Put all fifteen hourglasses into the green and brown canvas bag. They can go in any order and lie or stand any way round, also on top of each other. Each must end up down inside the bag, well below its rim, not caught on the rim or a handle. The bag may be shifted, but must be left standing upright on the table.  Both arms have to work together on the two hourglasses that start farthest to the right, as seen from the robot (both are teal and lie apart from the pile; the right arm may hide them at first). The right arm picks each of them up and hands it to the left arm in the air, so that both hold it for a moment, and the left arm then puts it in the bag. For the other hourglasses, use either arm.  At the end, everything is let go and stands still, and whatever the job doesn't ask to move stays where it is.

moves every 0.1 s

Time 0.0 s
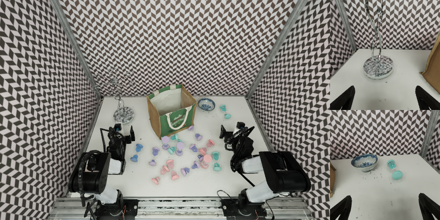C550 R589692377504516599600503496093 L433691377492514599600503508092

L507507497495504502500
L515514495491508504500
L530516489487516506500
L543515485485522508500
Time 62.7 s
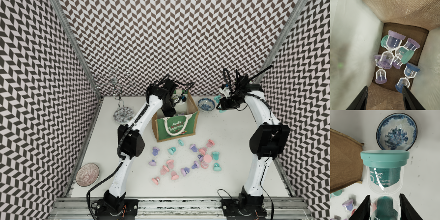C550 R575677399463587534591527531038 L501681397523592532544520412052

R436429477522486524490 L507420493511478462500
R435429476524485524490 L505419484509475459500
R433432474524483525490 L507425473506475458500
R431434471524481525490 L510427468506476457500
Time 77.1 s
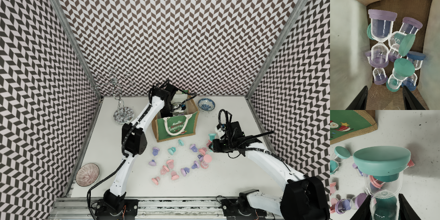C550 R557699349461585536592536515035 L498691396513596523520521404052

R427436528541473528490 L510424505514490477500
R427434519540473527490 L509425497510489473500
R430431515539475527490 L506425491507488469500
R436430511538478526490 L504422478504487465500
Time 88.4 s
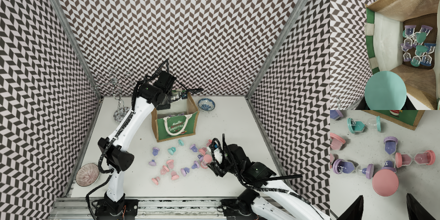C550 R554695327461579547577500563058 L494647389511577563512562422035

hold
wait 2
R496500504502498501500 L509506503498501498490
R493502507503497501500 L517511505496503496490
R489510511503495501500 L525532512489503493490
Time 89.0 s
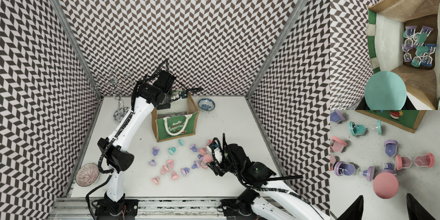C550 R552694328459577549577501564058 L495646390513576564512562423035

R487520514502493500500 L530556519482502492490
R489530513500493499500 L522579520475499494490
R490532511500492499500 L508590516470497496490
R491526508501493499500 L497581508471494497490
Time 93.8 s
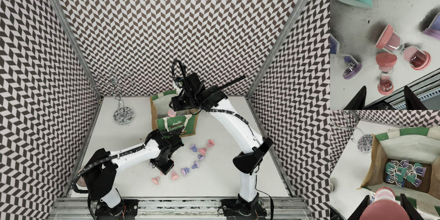C550 R506645377453574548586527543040 L490703320500600495576497435057

R498486502503502503490 L498501497
R498487503503502503490 L497501497
R498487503503502503490 L497501497
R499489502503502502490 L497500498
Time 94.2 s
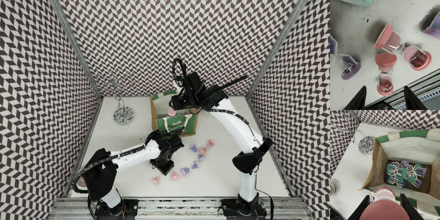C550 R506643378452573549586528543040 L490704320499600495576497435057

R499493502 L498498499
R499497501 L499498500
R500498501 L500497500
hold
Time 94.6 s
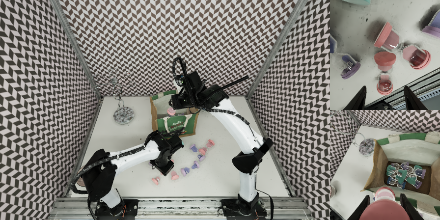C550 R506642378452572551586528542040 L490704319500600495576497435057

hold
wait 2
R498502504497505505490 L501503502501500500500
R497503507493511509490 L503505503501500499500
R494512517487521516490 L504511504502500498500
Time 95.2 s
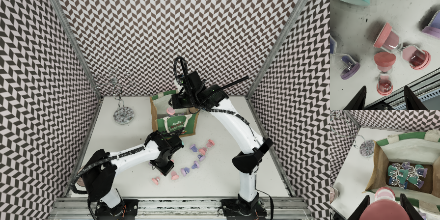C550 R505642379452571551587533536040 L490704319500600495576497435057

R493521525482528521490 L505515504502500498500
R492528532479534525490 L504520504
R494531536477537527490 L504522504502500499500
R495535539476539528490 L503524503
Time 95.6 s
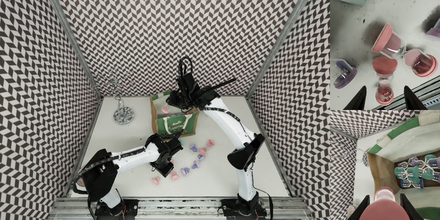C550 R501650387453571552583555500040 L490709319502600497576497435057

R495537540476540528490 L502526502502501501500
R494543540478539525490 L502525502
R494545540479539522490 L501523502
R492544534485532514490 L501519502
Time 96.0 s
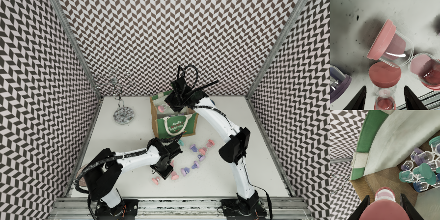C550 R498665398458575552562565457040 L489715319501600498575498434057

R492543528490526507490 L500516502500500502500
R494542518492519501490 L500513502
R496542513493514499490 L499512501
R497543506492510498490 L499510500
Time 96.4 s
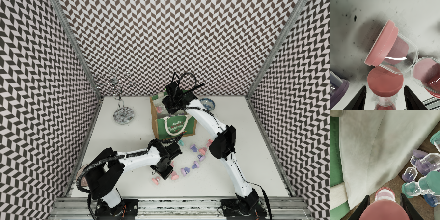C550 R495680405466578552551562440040 L490717319501600498575498434057

R500547502491507497490 L499509500
R503542502492505497490 L499508500
R504538503493504497490 L499508500
R505530503494503498490 L498508500
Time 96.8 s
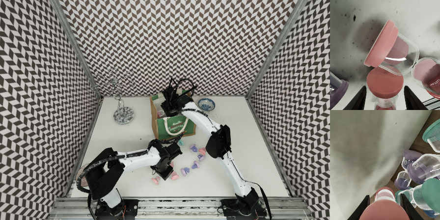C550 R494691406469582548549556433040 L490717319502600498575498434057

R506524502495502498490 L498507500
R505515501497501498514 L499506500499500502462
R504509500498500499513 L499503500499500501462
R504508499498500499511 L500501500500500501480
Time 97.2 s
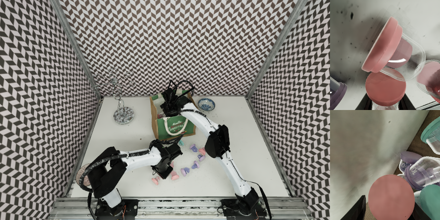C550 R494694406470583547548556433051 L489719319500600498575499434035

R504509499497500498500 L500501500500500501484
R505510497497500498500 L500501500500500500484
R506510497496500498500 L500501500500500500484
R507506495498497495500 L497497499499500502490
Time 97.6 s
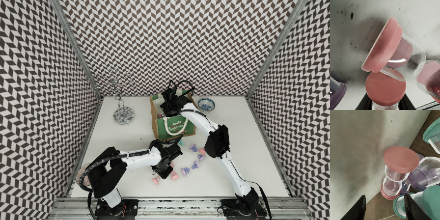C550 R494694406470583547548556433052 L489719319500600498575499434035

R508498495500494494500 L495492497498500503490
R509483495505489492500 L494480497498501503490
R510467494509485491500 L492467497498502504490
R513451493511483491500 L495451506500505501490
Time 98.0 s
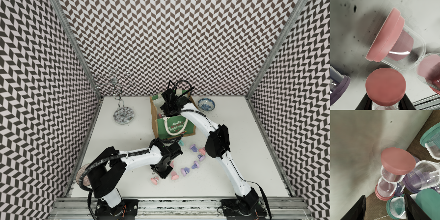C550 R495695405471584545556553437052 L488716318496600496575500434035

R514433492514482493500 L496439513503508499490
R519424491514483495500 L495433520506511497490
R522421489513483497500 L491433525508513497490
R528425482510484497500 L488437528508515498490
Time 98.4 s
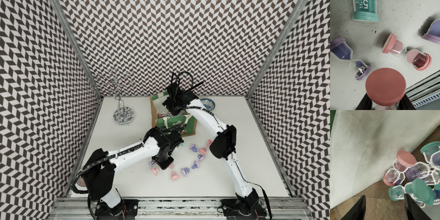C550 R500679403468581549569555454052 L490698326500600502570502428035

R533430475507485496500 L487439530509516498490
R540435462504486495500 L487440532510517498490
R545441451500488494500 L488442533511518498490
R552453439496490494500 L489443535511518499490
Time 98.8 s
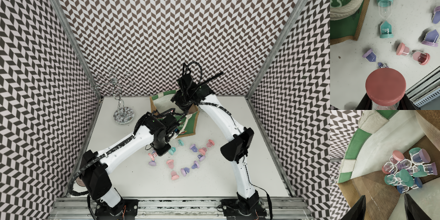C550 R511661394466581548576554463052 L488681338504599513561508421035

R555461434494492494500 L490446536512518500490
R559486431488495493500 L491450538512519500490
R558503433485497493500 L491453538513519501490
R556530441481501493500 L492454542514519500490
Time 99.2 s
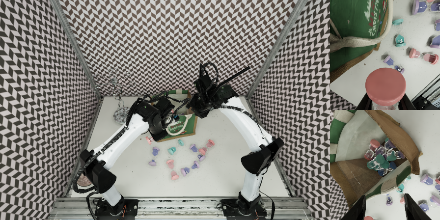C550 R530657374470588537580544459052 L486666352508597524549517415035

R553547450478504492500 L494455544515519500490
R548560463478508493505 L496460548515519500490
R543565473478511493505 L497465551514518500490
R539567481480513494505 L498474549513517500490
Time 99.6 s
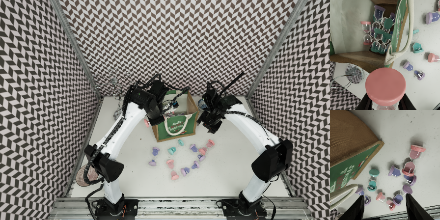C550 R546679363483598513578522442056 L484656369512592536537530412035

R536566487483514495500 L499480545512515500490
R531560491485513495500 L501484535510513499490
R526557492486512495500 L504483531510512497490
R518541494489509496500 L505483523508509496490
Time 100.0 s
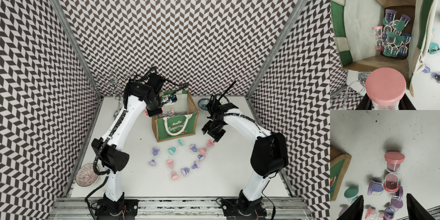C550 R556698360489599499570507429058 L483656380512591540528535411035

R513527493492506497500 L505483518508507496490
R508512495496504499500 L505484511506505495490
R505505494497502499500 L505486506505504495490
R504503494497501499500 L504485505505504495490
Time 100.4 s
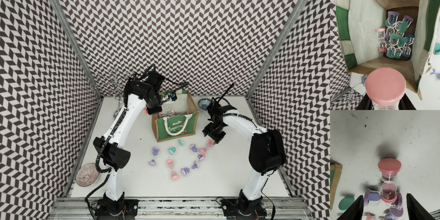C550 R558702360490599496568504427058 L483655382513590541526537411035

R503502493497501499500 L504485505505503495490
R503502492497501499500 L504485505505503495490
R503502492497501499500 L504485505505503495490
R503502493497501499500 L504487505505502496490
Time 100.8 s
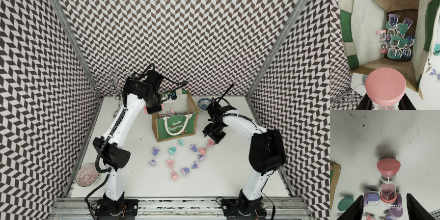C550 R558703360490599496568503426058 L484654383516589542525538411035

R502500494 L503490503504502497490
R502500495 L502493501502501498490
R502500496 L501494500
R501500497 L499495499
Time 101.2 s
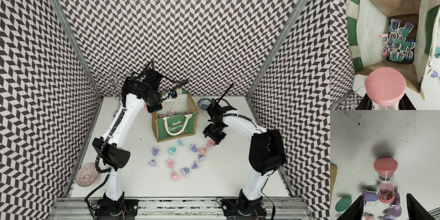C550 R559703359491599494567502426058 L485652384519588545525540412035

L499499498
L498502498
L498502498
L498502498
L499502498
L499502498
L499502498
L499501498
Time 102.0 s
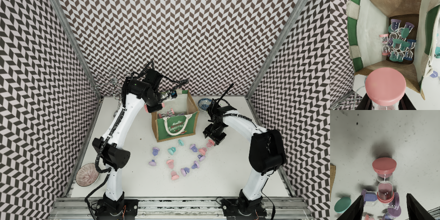C550 R559703358491599494567501426058 L485652384519588544525539411035

hold
L499498499
L499499499
L499498499
hold
L499498499
hold
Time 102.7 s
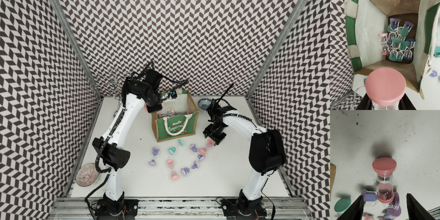C550 R559703358491599493567501426058 L484652383518588544525539411035

L500498500
R499503502 L507496510507501502490
R498507504502500500500 L515493519512502504490
R497517505 L538496533518504505490
R497526506 L559501544523507505490
R497530505 L553529549515504505490
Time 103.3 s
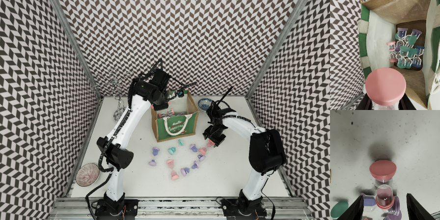C550 R559707358491599494567502425058 L495650389519581555519552417035

R497533505 L535558550506500506490
R496531504 L510570544498495506490
R496527504501499499500 L495570538496493506490
R496520504 L491562533497492506490
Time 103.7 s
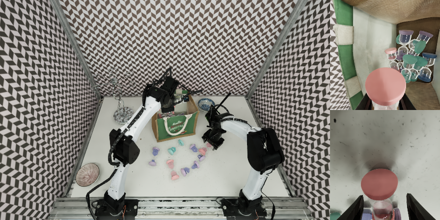C550 R559715357491599494567502425058 L498668398512584553517551416035

R497516504 L491558529498492505490
R498512503 L494559525499492506490
R499510503 L494563521499491507490
R499508503 L495560518499492507490
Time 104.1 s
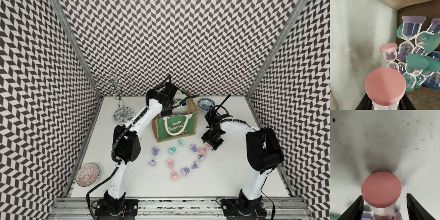C550 R558716357491599495567503426058 L495683403504586551518550415035

R499508502 L495555515499492507490
R499508501 L496543512500494506490
R499508501 L497535509500495505490
R499507501499499499460 L498526507500496503518
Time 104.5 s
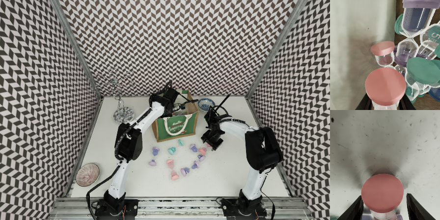C550 R558717357491599495567502426058 L494691404498586550519550415035

R500504501499499499460 L500521506500496502518
R500501501499500500479 L500521505499497502515
R500501501499500500484 L500521503499497502500
R500501501499500500484 L500521503499497502500
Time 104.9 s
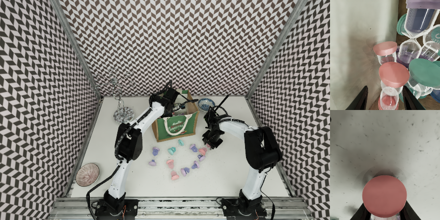C550 R558718357491599494567502426035 L494692405498586551520551416052

R500501501500500500484 L500522503498497502500
R502494498498499499490 L500515501498498502500
R503487494496499499490 L501506498497500501500
R502468496496497501490 L502482493498501498500
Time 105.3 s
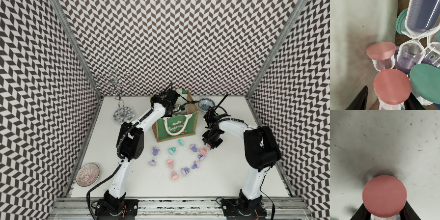C550 R558717357492599492567499426035 L494696406495586550521550416052

R501450498498495504490 L504464490499503496500
R498433511502491510490 L506450487500504494500
R496424518505488516490 L507440484501505493500
R495418524509485520490 L505433478502507493500
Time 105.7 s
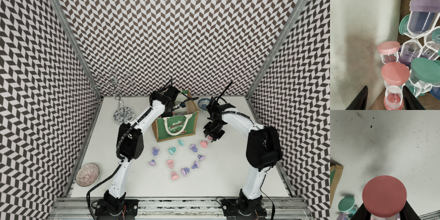C550 R558701364486599495572507431035 L494687405497586551521550416052

R493418524511482523490 L504427473503509494500
R490422522513479524490 L504423463504512496500
R488427522514477525490 L504421456504515498500
R485434522516476524490 L504425442504520503500
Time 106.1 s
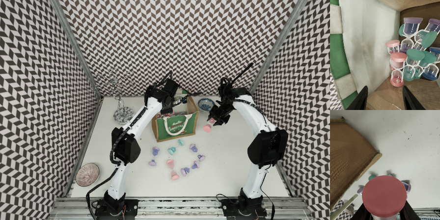C550 R557678376466594508579533447035 L495669398504584555516553417052

R481437522518474524490 L502428432503524506500
R474439519522472521490 L503447417501528511500
R468440518526470518490 L503469407497531515500
R457449509528467510490 L504500404494533520500
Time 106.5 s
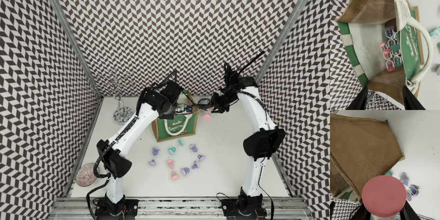C550 R552662386449585516581553476035 L499654375512583554489555417052

R449456503529466504490 L505519410493534523500
R436470489527465497490 L504536416493537524500
R430478481526465493490 L505541421494539523500
R433486476526469488490 L505548427493542520500
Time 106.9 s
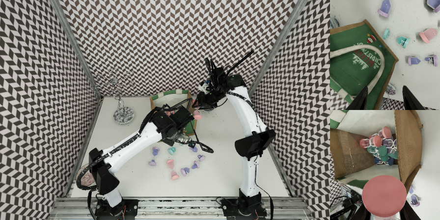C550 R532657382447584515585550518035 L503669347507591541446538425052

R437487476527472487490 L508550432491544516500
R444486474527475488490 L508556440486544512505
R449481471527478490490 L509561444480543510505
R460476474524482494490 L507556453478538506500
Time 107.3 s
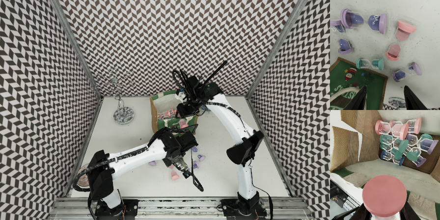C550 R512662371457589515581530550035 L504690329504597525416517449057

R467472476522486497490 L506552460478533505500
R479472484517490500490 L504540470482524504500
R487475489513493502490 L501528476485517503500
R495475495510496504490 L500512482490511501500
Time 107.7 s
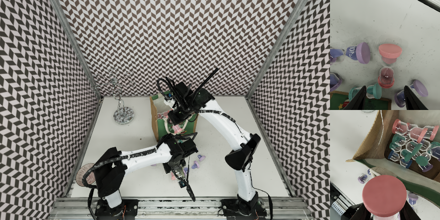C550 R504662365461590519576520561035 L505703324503599511407506465057

R499475499508498505490 L499503485492508500500
R500473500507499506490 L498501487494506500500
R499472499507499507490 L496501487494505501500
R499472499507498507490 L495501487494504501500
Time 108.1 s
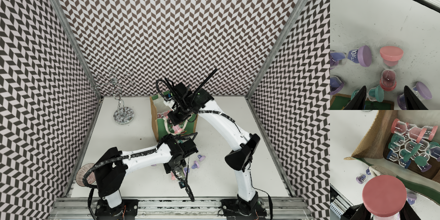C550 R504662365462590520577518562035 L506703323504599510406507468057

R498472498507498507490 L495500487494504502500
R499474499506498507490 L495500488495503502500
R499479499505499506490 L495499491496503502500
R498488500503499504490 L496499494497502501500
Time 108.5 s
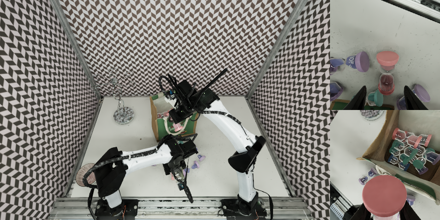C550 R504655365457587526575518564035 L506704320504600506405505470057

R497498501 L496498497
R497504501 L498498499
R498506501 L499498501
R499506500 L500498501
